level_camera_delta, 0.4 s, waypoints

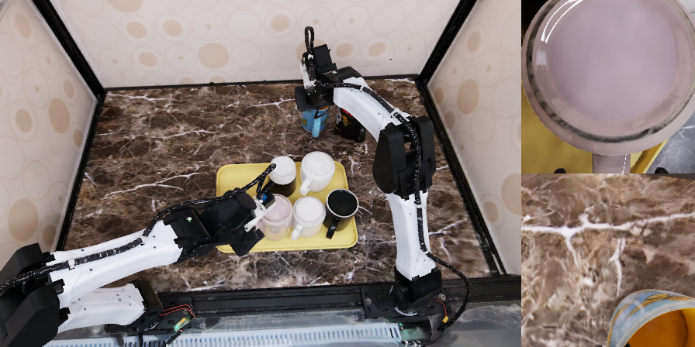R 124 726 674, -16 82 54, 98 5 21, 10. L -29 744 280, 44 83 35, 62 1 -79, 49. Camera 837, -1 86 51, 100 2 0

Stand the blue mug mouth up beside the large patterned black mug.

R502506495497500499490 L502516500499498501501
